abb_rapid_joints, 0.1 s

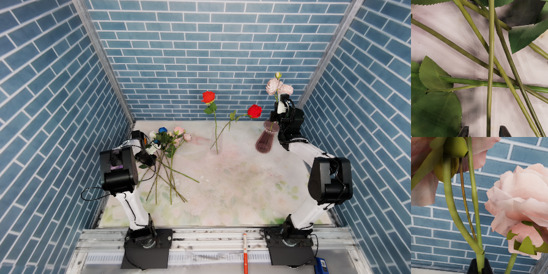R joints 0 99 69 31 0 -10, 547 -312 330, 100 -1 2, -1 -98 18, 4. L joints 13 110 70 -39 10 41, 382 366 35, 22 -12 -97, -49 -87 -1, 26. Camera -145 73 876, 65 -2 -76, -1 -100 1
T_ROB_R: MoveAbsJ [-0.2,99.1,69.5,31.0,-0.5,-10.5], vmax, fine, tool0;
T_ROB_R: g_MoveTo 3.8;
T_ROB_L: MoveAbsJ [13.3,110.0,70.2,-39.0,9.6,41.1], vmax, fine, tool0;
T_ROB_L: g_MoveTo 26.3;

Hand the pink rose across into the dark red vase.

T_ROB_R: MoveAbsJ [-0.4,101.2,68.9,32.2,-2.2,-10.0], vmax, fine, tool0;
T_ROB_R: g_MoveTo 0.0;
T_ROB_L: MoveAbsJ [12.7,111.1,69.8,-37.4,9.5,40.5], vmax, fine, tool0;
